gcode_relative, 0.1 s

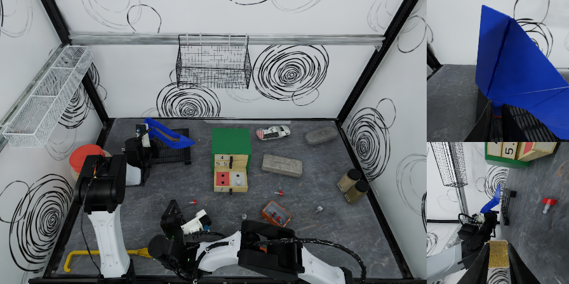R 244 181 101, 99 11 -9, -8 -12 -99, 30. L 545 309 89, 96 -7 -29, -5 -100 7, 16. Camera -117 58 861, 64 -1 -76, 0 -100 1

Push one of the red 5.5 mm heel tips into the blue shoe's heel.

T1 G91 G1 X0.0 Y0.0 Z0.0 A0.0 B0.0 C0.0 S30.2
T2 G91 G1 X0.1 Y0.0 Z-5.2 A-0.2 B0.6 C0.0 S0.0
